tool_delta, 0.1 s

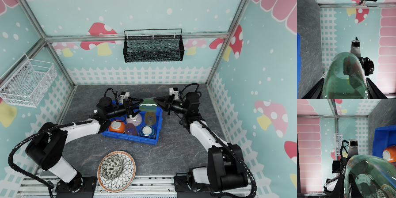R 36 582 467, -92 4 40, 4 100 -1, 8. L -45 619 464, 95 2 33, 2 -100 -1, 64. Camera 880, -1 77 63, 100 1 0

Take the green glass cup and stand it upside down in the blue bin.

R500500500500500500515 L500500499500500500493
